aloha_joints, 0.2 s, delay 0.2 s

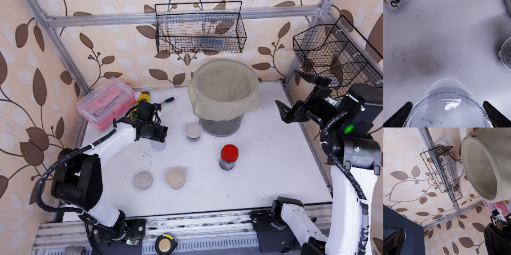R joints -14 51 76 -37 -35 108, 273 -277 441, 92 35 -17, -29 33 -90, 92. L joints -22 94 64 -32 0 0, 374 159 103, 45 -17 -88, -36 -93 0, 79. Camera -129 20 871, 56 -2 -83, -6 -100 -2
[-0.380, 1.646, 1.124, -0.551, -0.007, -0.003, 0.85, -0.249, 0.888, 1.332, -0.654, -0.605, 1.880, 0.99]

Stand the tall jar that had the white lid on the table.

[-0.377, 1.654, 1.129, -0.573, -0.005, -0.001, 0.47, -0.250, 0.888, 1.332, -0.654, -0.605, 1.883, 1.00]
